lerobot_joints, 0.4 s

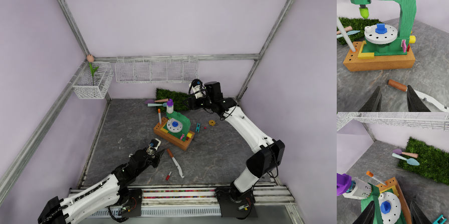R joints 25 96 98 -35 -20 7, 427 -58 313, 57 62 -53, 56 -77 -30, 48. L joints -54 40 17 1 -9 -6, 209 99 160, 70 -60 -39, -63 -77 5, 34. Camera -113 59 888, 63 -1 -78, -2 -100 0
{"right_j1.pos": 25.4, "right_j2.pos": 96.3, "right_j3.pos": 97.6, "right_j4.pos": -35.0, "right_j5.pos": -19.8, "right_j6.pos": 7.3, "right_grip.pos": 52, "left_j1.pos": -53.6, "left_j2.pos": 40.3, "left_j3.pos": 17.3, "left_j4.pos": 0.9, "left_j5.pos": -8.7, "left_j6.pos": -5.6, "left_grip.pos": 37}

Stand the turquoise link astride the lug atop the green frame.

{"right_j1.pos": 23.8, "right_j2.pos": 108.1, "right_j3.pos": 111.3, "right_j4.pos": -49.4, "right_j5.pos": -16.2, "right_j6.pos": 13.1, "right_grip.pos": 53, "left_j1.pos": -73.1, "left_j2.pos": 41.1, "left_j3.pos": 18.3, "left_j4.pos": -17.3, "left_j5.pos": -28.6, "left_j6.pos": -24.0, "left_grip.pos": 37}
